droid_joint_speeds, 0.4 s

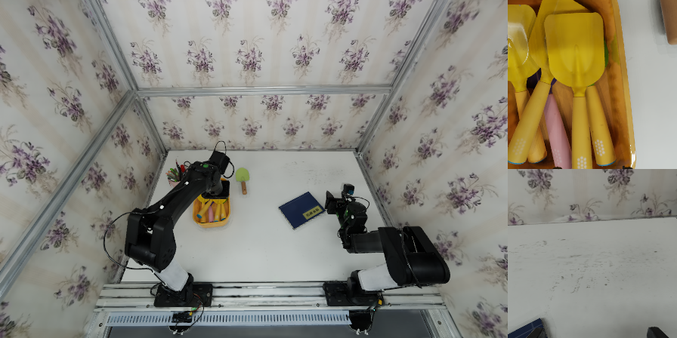R joints 1 85 13 59 2 3, 362 -300 122, 97 -2 -22, -3 -100 -5, 59. L joints -20 94 79 -58 -6 -18, 342 198 153, 30 1 -95, -1 -100 -2, 33. Camera -129 47 877, 64 0 -76, 0 -100 -1

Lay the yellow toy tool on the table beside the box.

[0.00, 0.00, 0.00, 0.00, 0.00, 0.00, 0.33, 0.06, -0.17, -0.13, -0.04, 0.04, 0.05, 0.63]
